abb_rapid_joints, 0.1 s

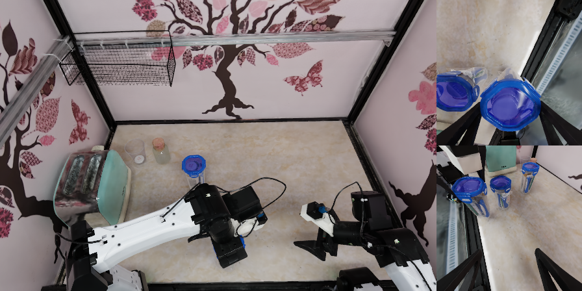R joints 7 34 37 -58 -45 -46, 139 -168 188, 32 75 -58, 92 -39 0, 83. L joints -67 86 81 -76 2 2, 105 38 188, 3 -16 -99, -94 -35 3, 86. Camera -125 51 882, 64 1 -77, -1 -100 -2
T_ROB_R: MoveAbsJ [6.7,34.4,37.2,-58.2,-45.2,-45.7], vmax, fine, tool0;
T_ROB_R: g_MoveTo 83.2;
T_ROB_L: MoveAbsJ [-66.6,85.9,80.7,-76.0,2.5,2.3], vmax, fine, tool0;
T_ROB_L: g_MoveTo 85.7;

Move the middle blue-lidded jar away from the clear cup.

T_ROB_R: g_MoveTo 82.3;
T_ROB_L: MoveAbsJ [-64.8,96.0,92.1,-75.8,1.8,4.3], vmax, fine, tool0;
T_ROB_L: g_MoveTo 75.7;
